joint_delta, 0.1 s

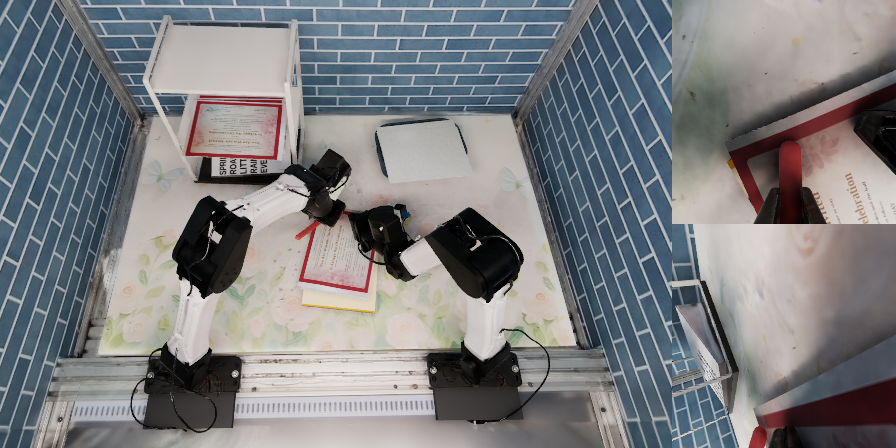R joints 35 115 39 44 2 92, 384 -55 26, 74 45 -51, -44 -26 -86, 0. L joints -38 123 93 -41 -1 -4, 382 12 49, 25 -18 -95, -56 -83 0, 12. Camera -123 17 963, 46 -3 -89, -2 -100 2

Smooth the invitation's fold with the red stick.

R501504494485501500500 L503505485510502509488
